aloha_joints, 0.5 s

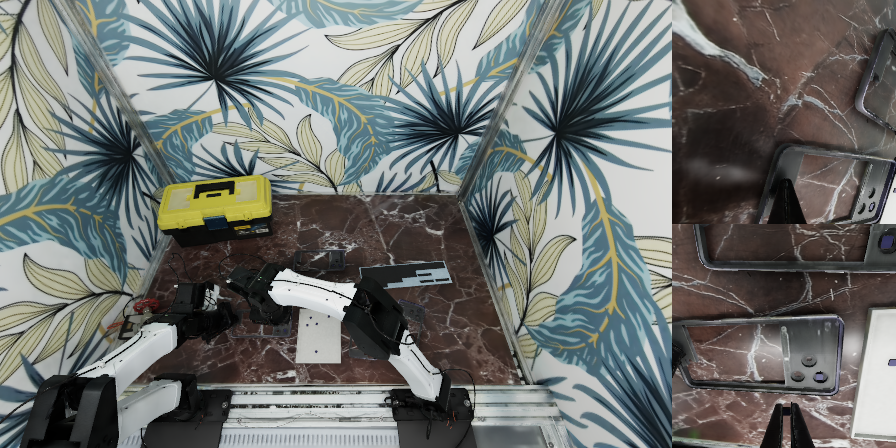R joints 64 126 106 -63 1 69, 197 110 66, 5 12 -99, -8 -99 -12, 6. L joints -3 63 19 -19 19 -32, 219 234 18, 39 -36 -85, 30 -82 48, 0. Camera -110 -61 878, 62 -1 -78, -1 -100 0
[-0.056, 1.104, 0.334, -0.335, 0.333, -0.550, 0.00, 1.120, 2.203, 1.857, -1.094, 0.019, 1.208, 0.06]

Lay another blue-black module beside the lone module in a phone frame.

[-0.058, 1.108, 0.334, -0.366, 0.315, -0.551, 0.00, 1.128, 2.320, 1.928, -1.162, 0.021, 1.147, 0.03]
